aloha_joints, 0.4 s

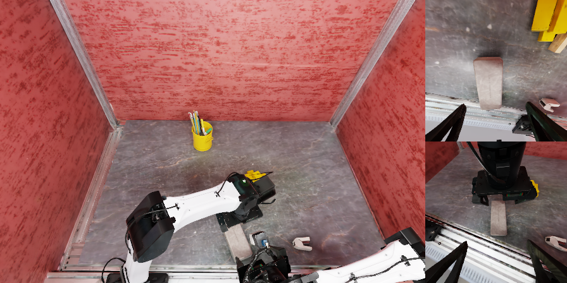R joints 107 76 58 -68 48 84, 58 -56 182, 71 27 -65, 36 -93 0, 90. L joints -61 110 91 -67 -1 -82, 183 -25 109, 6 -4 -100, 35 -94 5, 90. Camera -103 68 888, 63 -1 -78, 1 -100 1
[-1.073, 1.922, 1.587, -1.170, -0.024, -1.434, 1.00, 1.875, 1.322, 1.009, -1.181, 0.844, 1.472, 1.00]

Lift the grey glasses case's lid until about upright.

[-1.082, 1.964, 1.588, -1.196, 0.004, -1.464, 1.00, 1.905, 1.358, 1.040, -1.224, 0.835, 1.516, 1.00]
